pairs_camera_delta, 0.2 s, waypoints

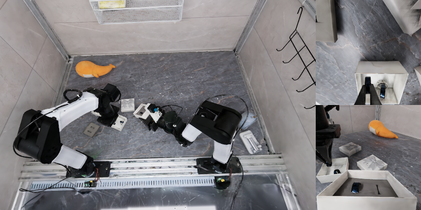R -63 45 835, -80 -36 47, 56 -73 39, 69. L -231 87 850, 1 50 86, 41 -79 46, 8. Camera 829, -2 -49 -87

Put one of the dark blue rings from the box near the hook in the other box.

R: grip=-4 | L: position x=+2 y=+1 z=+13 rotation rx=+0.2 ry=+0.2 rz=-1.1 grip=-7
